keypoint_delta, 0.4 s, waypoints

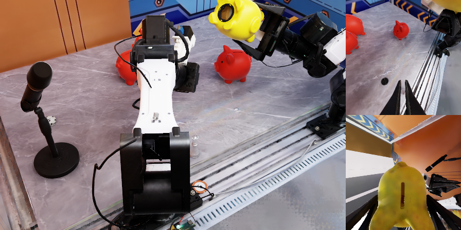R 181 405 804, -87 -48 -12, -41 84 -37, 94. L 40 510 705, 44 64 63, 88 -18 -43, 9. Camera 712, 0 66 75, 100 0 0

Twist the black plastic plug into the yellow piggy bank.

R500500500483534485517466515 L494553546436569439440564425
